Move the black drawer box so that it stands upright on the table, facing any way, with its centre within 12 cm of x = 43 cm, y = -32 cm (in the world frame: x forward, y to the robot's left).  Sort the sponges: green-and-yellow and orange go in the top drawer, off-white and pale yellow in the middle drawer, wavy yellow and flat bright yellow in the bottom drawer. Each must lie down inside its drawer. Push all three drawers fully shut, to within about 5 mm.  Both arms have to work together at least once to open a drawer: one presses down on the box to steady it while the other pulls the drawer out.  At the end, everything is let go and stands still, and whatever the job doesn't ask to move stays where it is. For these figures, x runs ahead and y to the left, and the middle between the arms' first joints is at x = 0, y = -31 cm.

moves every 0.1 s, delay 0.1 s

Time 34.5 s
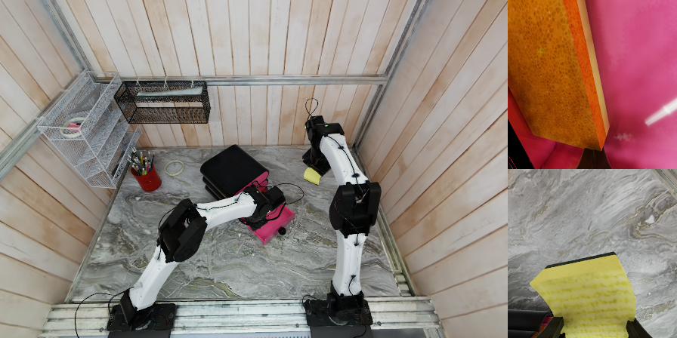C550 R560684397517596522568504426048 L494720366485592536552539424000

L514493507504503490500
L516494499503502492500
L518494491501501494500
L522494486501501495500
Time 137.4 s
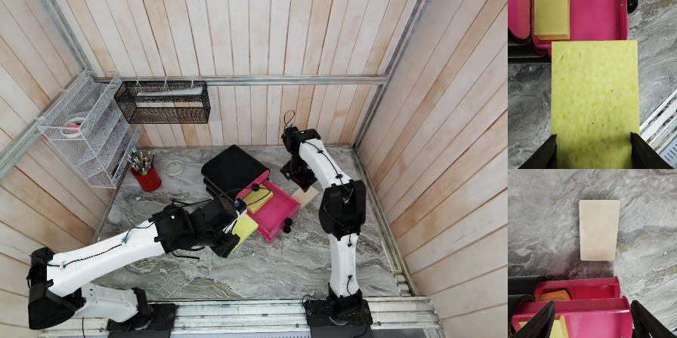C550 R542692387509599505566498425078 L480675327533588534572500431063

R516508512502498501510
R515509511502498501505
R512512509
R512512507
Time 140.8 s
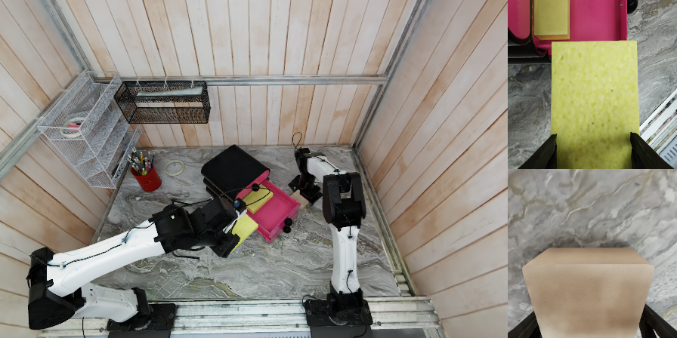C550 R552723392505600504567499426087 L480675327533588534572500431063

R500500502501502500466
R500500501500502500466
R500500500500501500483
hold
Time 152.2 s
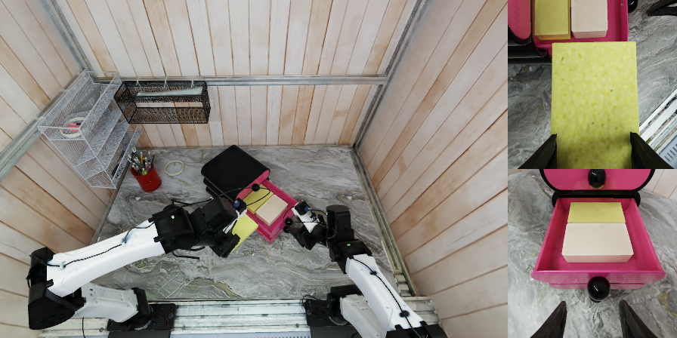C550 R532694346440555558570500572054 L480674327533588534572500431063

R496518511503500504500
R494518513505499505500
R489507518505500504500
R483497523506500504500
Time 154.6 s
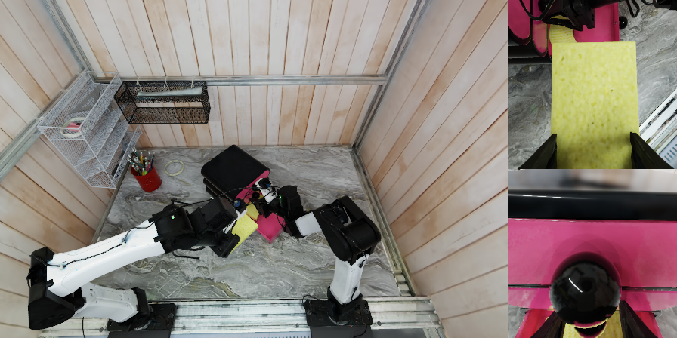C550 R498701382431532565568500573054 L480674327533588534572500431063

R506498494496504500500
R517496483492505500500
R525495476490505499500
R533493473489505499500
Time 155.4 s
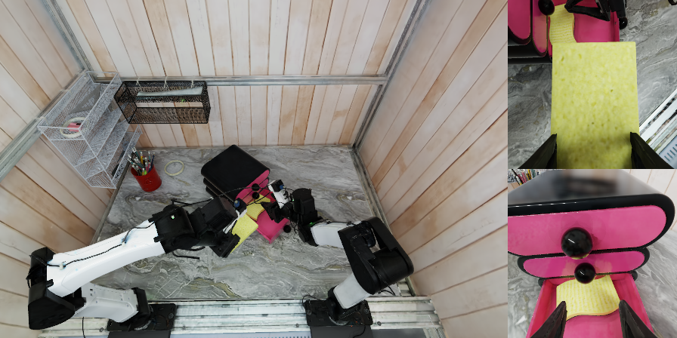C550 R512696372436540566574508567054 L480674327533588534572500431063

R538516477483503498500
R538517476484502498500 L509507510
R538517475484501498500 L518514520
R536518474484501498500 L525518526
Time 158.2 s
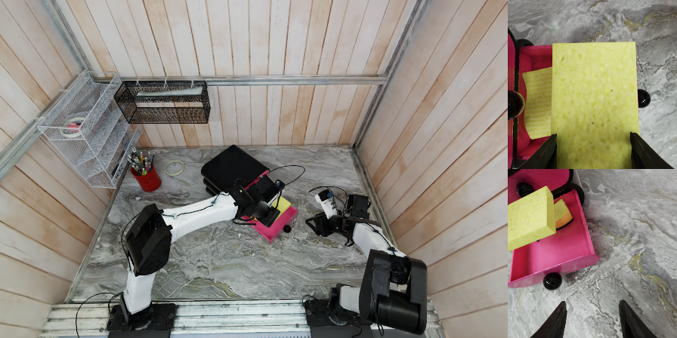C550 R551705356445566552582529549054 L512697359534587536572500431063

L501507504
L500507503
L500504502
hold
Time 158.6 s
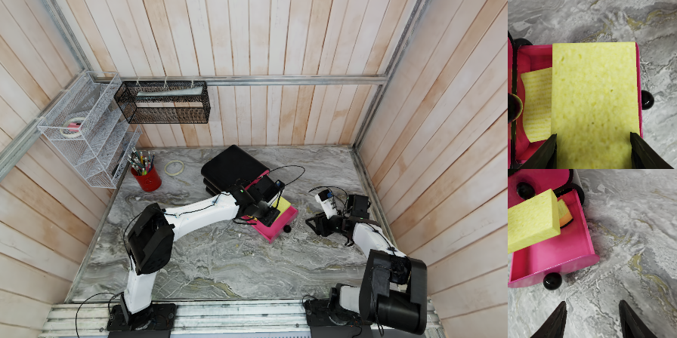C550 R551705356445566552582529549054 L512699360534587535572500431063

hold
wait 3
L504512505
L508524510
L507535509
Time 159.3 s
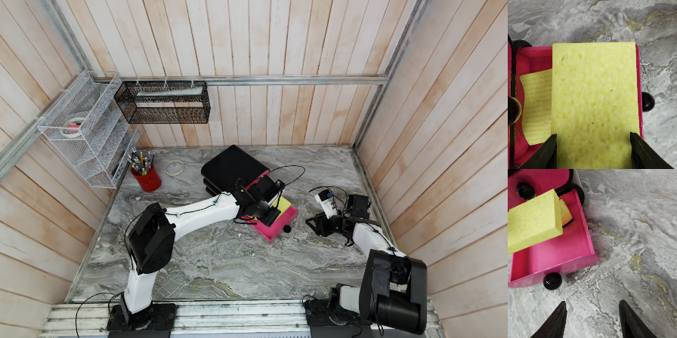C550 R551705356445566552582529549054 L513701362534587536572500431063

L503540505
L501534501
L499531498
L499528499
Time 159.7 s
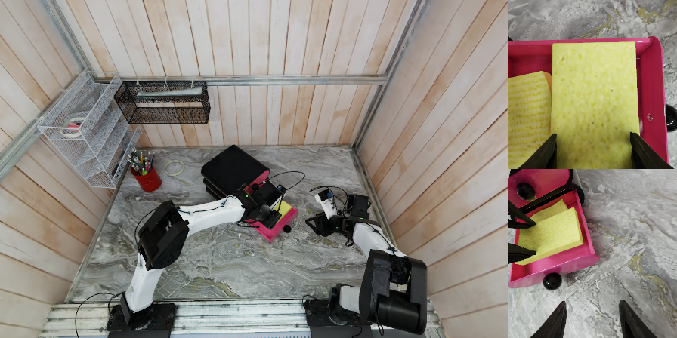C550 R551704356445566552582529549054 L514711363534587536572500431063

L498528498
L498521498
L497515497
L497510497499500501519
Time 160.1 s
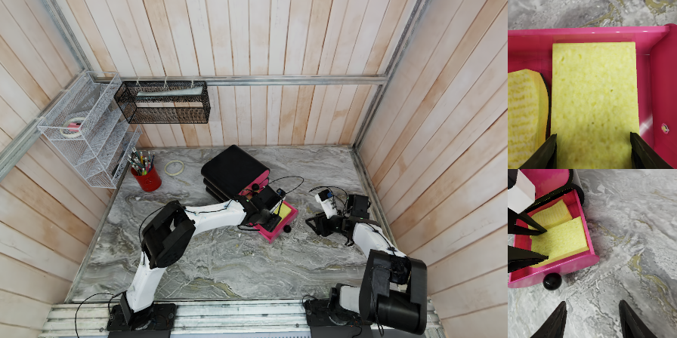C550 R551704356445566552582529549054 L515716364535586536572500431063

L496509496499500501519
L495510495499500502512
L494510495
L494508495
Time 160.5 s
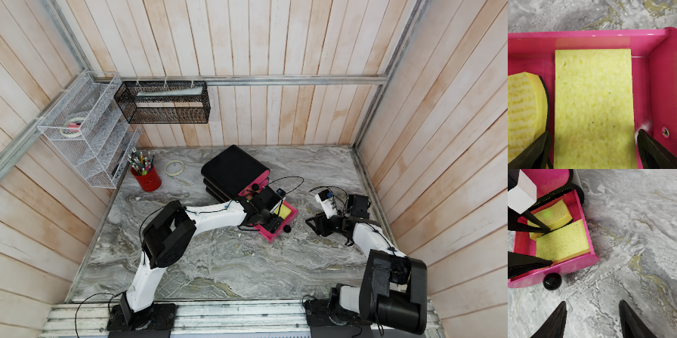C550 R551704356445566552582529549054 L515717364535586536572499431081

L497505497
L498503498
L499502498
R487504493 L499489499
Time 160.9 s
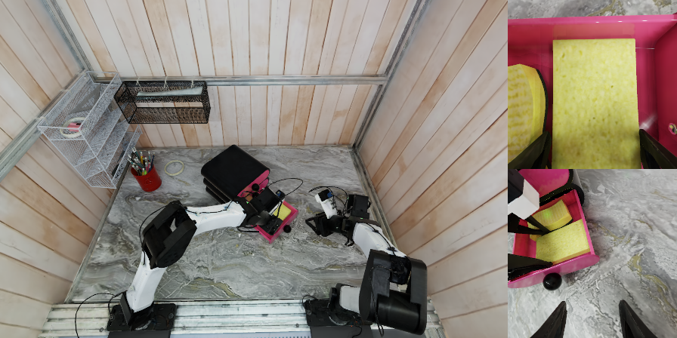C550 R551704356445566552582529549054 L514718363534587536572500431081

R474507486 L499476499
R468510481 L499467500
R467510480 L497455497
R469509483500504500500 L495446494
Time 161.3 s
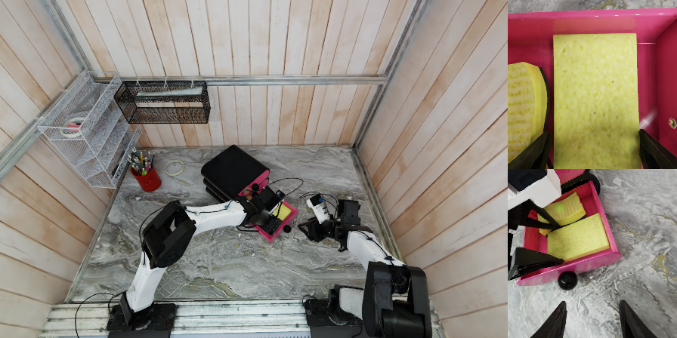C550 R541707351443566550580529552054 L513716362532588534572500431081

R471509485500505500500 L493443492501499498500
R485505493500506500500 L487445485501499498500
R497502501501507499500 L481452477500499499500
R504500504501506499500 L475461470499499501500
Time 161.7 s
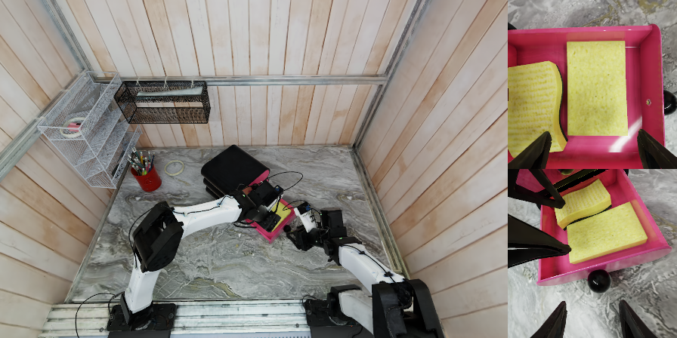C550 R533709347443566549580530552054 L510704360532588534572500431081

R504501502501504499500 L472469465498499502500
R503501500501503500500 L471473464498499502500
R502501500 L470476465498499502500
L471471467498499502500
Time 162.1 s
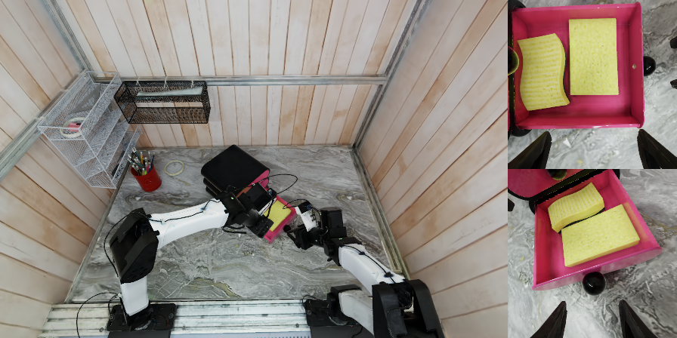C550 R534709347445566551582529550054 L501698349530590531572500430081

L472467468498498502500
L473467470498498502500
L471467469498498502509
L469468469497498503509
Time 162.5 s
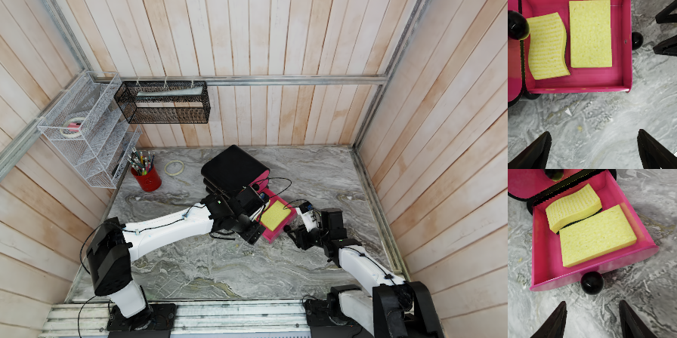C550 R534709347446566552582529549054 L494690341529591530572500430085

L470469471497498503505
L476476478498499503500
L479479481498499503505
L482480483499499502505
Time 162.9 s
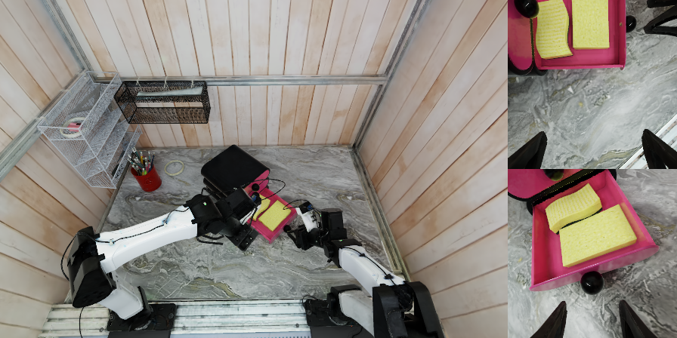C550 R534709347446566552582529549054 L488684334527593527572500430091

L483478483499499501500
L486476485
L487477487
L490479489501498500500
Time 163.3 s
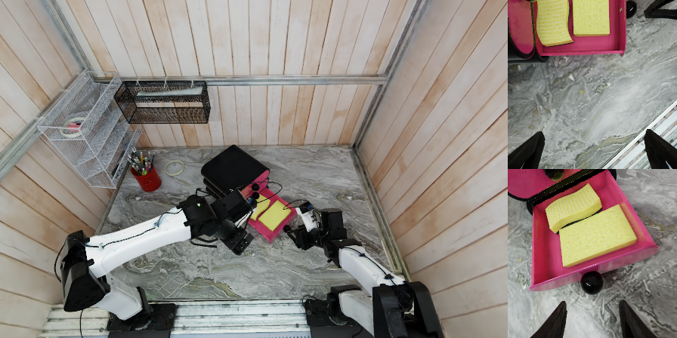C550 R534709347446566552582529549054 L484682331525594525572500430093

L491480491
L491479491
L491478492501499498500
L492477493
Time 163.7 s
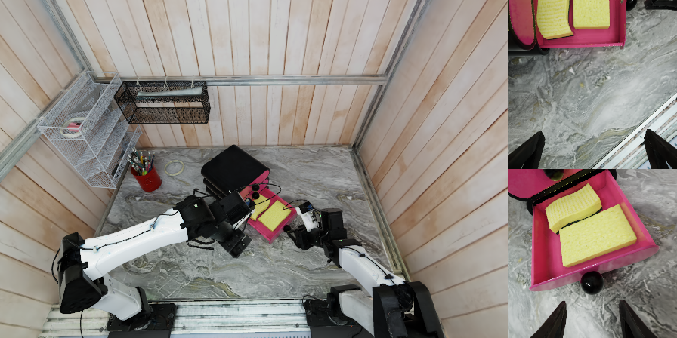C550 R534709347446566552582529549054 L482681328522594524572501431093

L494479495501499498500
L496481496
L497483496501499498500
L497485496501499498500
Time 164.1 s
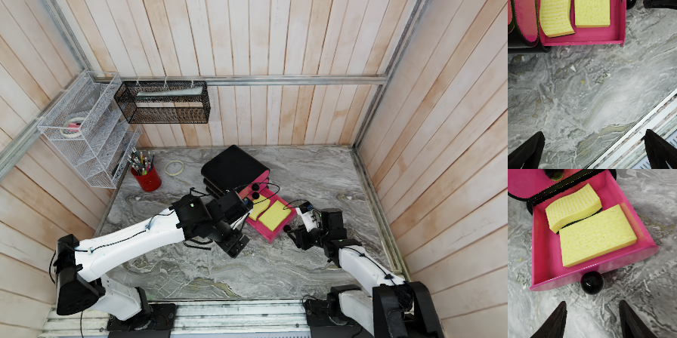C550 R534709347446566552582529549054 L481679328522594524572501431093

L498486497502499497500
L498486497502499497500
L499487498502499497500
L499490499
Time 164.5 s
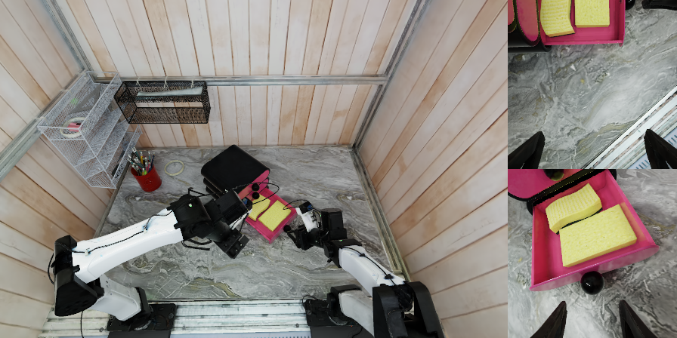C550 R534709347446566552582529549054 L481676327524594525572500431093

L499495500
hold
hold
hold
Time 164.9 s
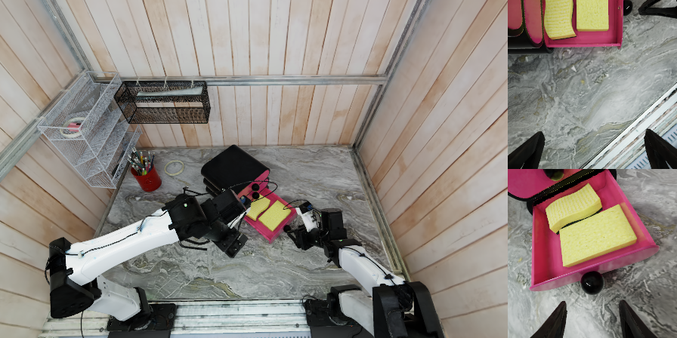C550 R534709347446566552582529549054 L481675327524593526573500432093

hold
R496505503501500501500
R492511505503500503500
R490516508504500504500
R490515512505501505500
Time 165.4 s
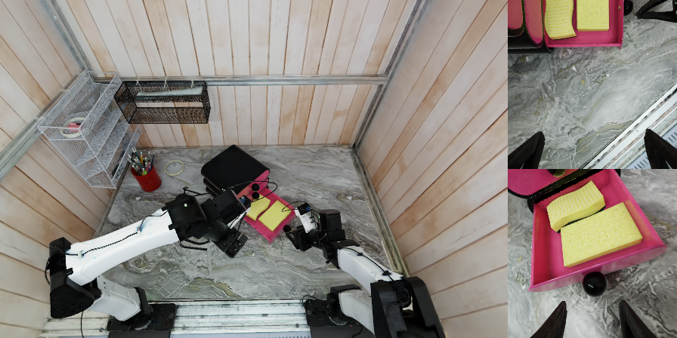C550 R532714346444566551581530550054 L481675327524593526573500432093

R486504521506501504500
R482495528507501503500
R475490535509502505500
R472488543511504507500
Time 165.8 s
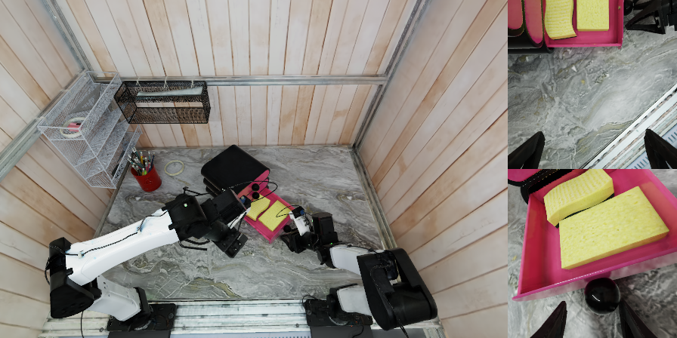C550 R526718349441564550579532552054 L481675327524593526573500432093

R478488539511505507500
R477486542512505508500
R474484545514505509500
R474484544513504509500
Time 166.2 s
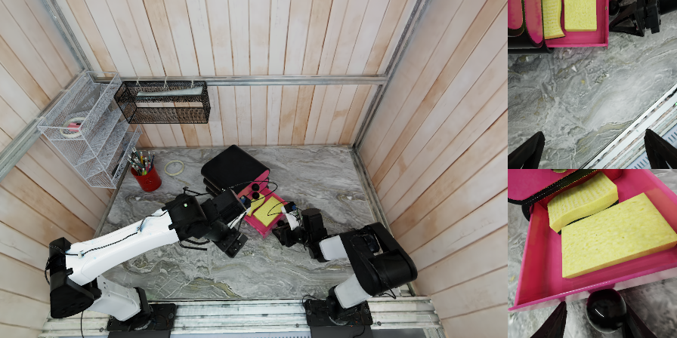C550 R518719357438558553577534553054 L481675327524593526573500432093

R472484545514505510500
R471483546515505511500
R473485542513504510500
R472484542513504510500
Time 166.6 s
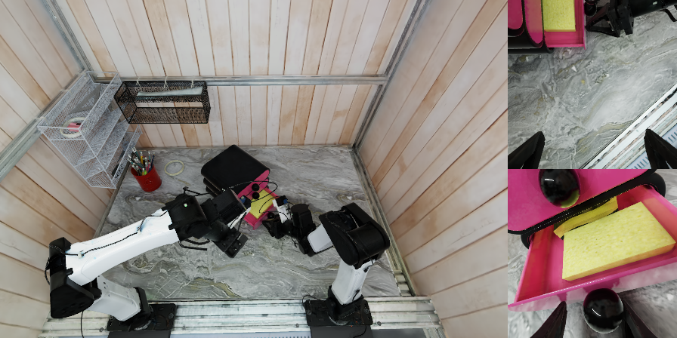C550 R509719367434549557575535556054 L481675327524593526573500432093

R472484542513505511500
R477487535511504509500
R483488529508504507500
R488488525506504504500
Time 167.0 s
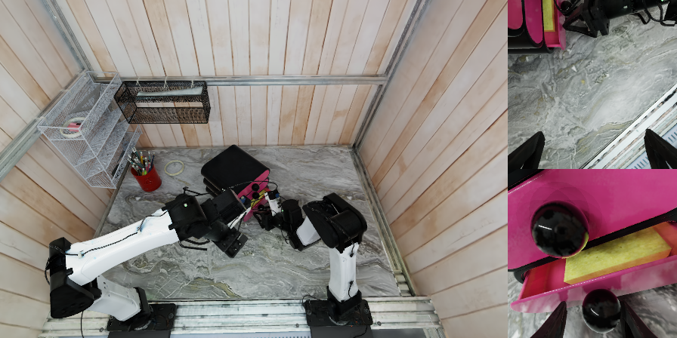C550 R501718375431539561572536558054 L481675327524593526573500432093

R487491525505504503500
R486495524503504502500
R492500517501504501500
R497502512500503500500
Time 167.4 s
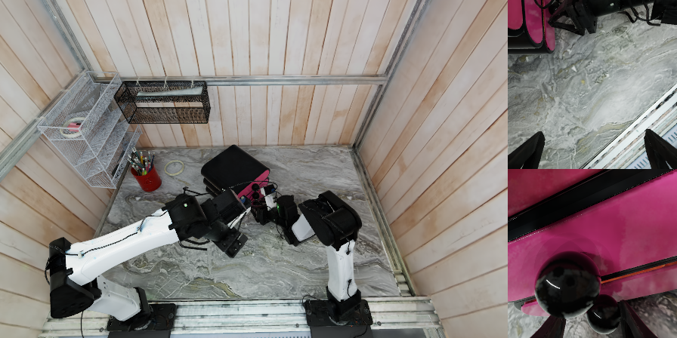C550 R496715380430535563572536560054 L481675327525593526573500432093

R501503509500503500500
R501503509500503500500
R512502498503501496500
R523502488506499492500
R531501480508498489500
R534486478511496487514
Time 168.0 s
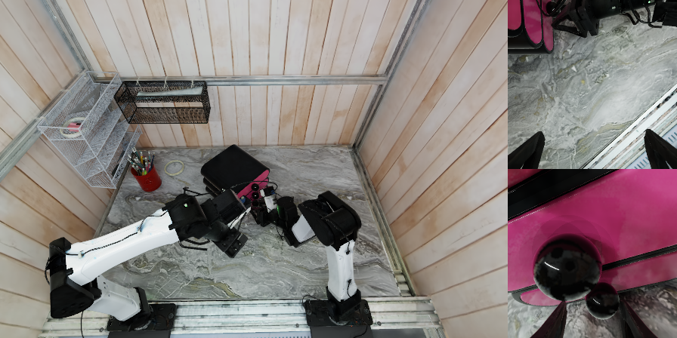C550 R501718375432540562573532560054 L481675327524593526573500432093

R531471481515494487514
R527466481515492487520
R526472478512492486513
R525480477508492485520
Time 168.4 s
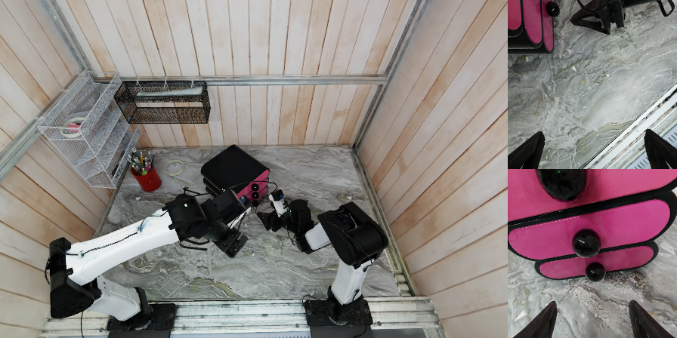C550 R510706369433537565573514567080 L481675327524593526573500432093

R525485475506492484514
R517496481502494488507
R511507486499496491500
R506516491496497494500
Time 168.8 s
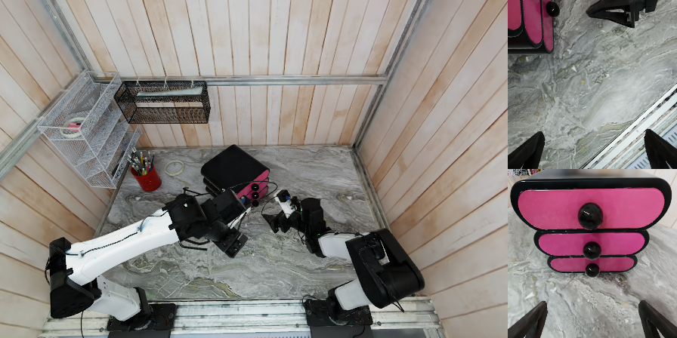C550 R514699365434538564570501572094 L481675327524593526573500432093

R505514493496499496500
R504509496498499498500
R504507497
R503505498
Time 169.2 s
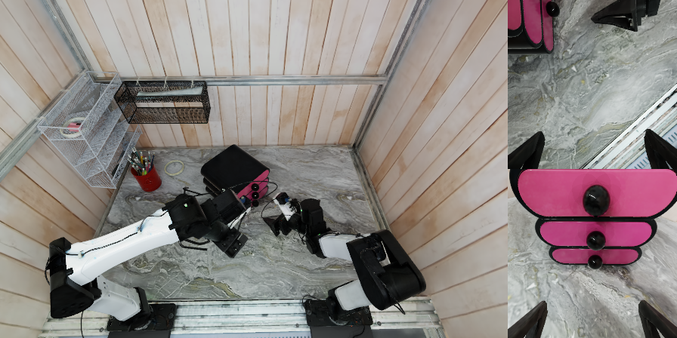C550 R515702363434542562569501572094 L481675327524593526573500432093

R502503499
hold
hold
hold
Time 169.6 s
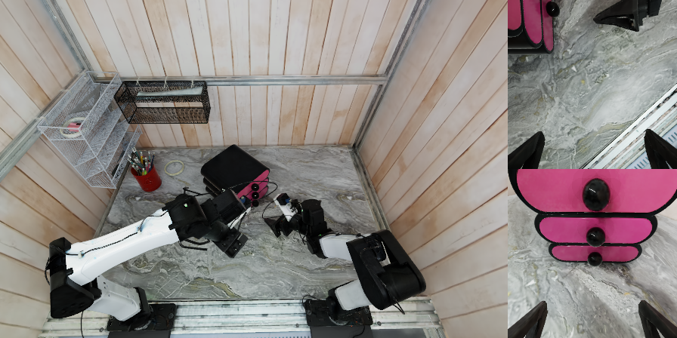C550 R516702363434542562569501573094 L481675327524593526573500432093

hold
hold
hold
hold
